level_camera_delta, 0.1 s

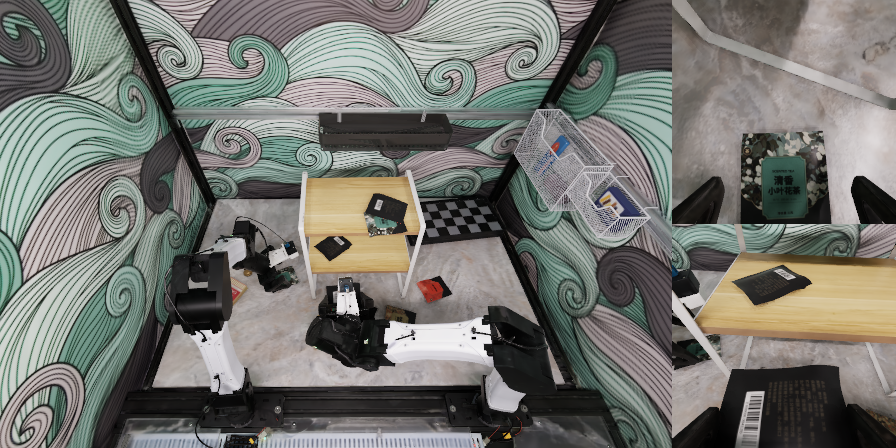R 22 727 361, -7 43 90, 100 -2 9, 87. L -172 850 508, 51 84 19, 38 -2 -92, 92. Camera 890, 0 76 64, 100 0 0

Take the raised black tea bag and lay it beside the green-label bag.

R498495487497499522495 L500486498501500500501
